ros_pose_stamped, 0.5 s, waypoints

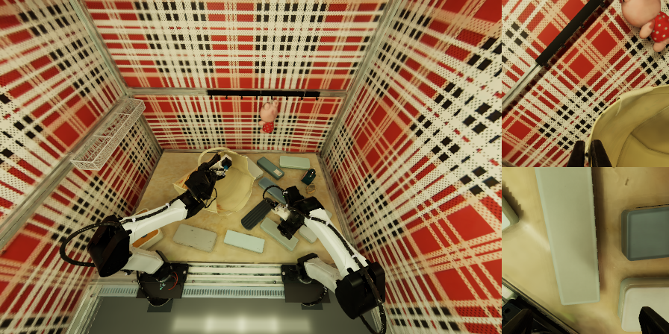R 167 -239 128, 8 6 -99, 73 -68 1, 79. L 395 82 338, 98 -16 8, -6 -70 -71, 5. Camera -121 -65 895, 64 0 -77, 1 -100 1
right_pose: {position: {x: 0.1668, y: -0.2394, z: 0.1277}, orientation: {x: -0.916, y: -0.398, z: -0.050, w: 0.014}}
right_gripper: {position: 0.0793}
left_pose: {position: {x: 0.3951, y: 0.0823, z: 0.3384}, orientation: {x: -0.603, y: 0.312, z: -0.698, w: 0.227}}
left_gripper: {position: 0.0046}

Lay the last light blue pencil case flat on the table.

right_pose: {position: {x: 0.1600, y: -0.2409, z: 0.1711}, orientation: {x: -0.916, y: -0.400, z: -0.017, w: 0.018}}
right_gripper: {position: 0.0799}
left_pose: {position: {x: 0.3949, y: 0.0801, z: 0.3310}, orientation: {x: -0.612, y: 0.315, z: -0.690, w: 0.222}}
left_gripper: {position: 0.0000}
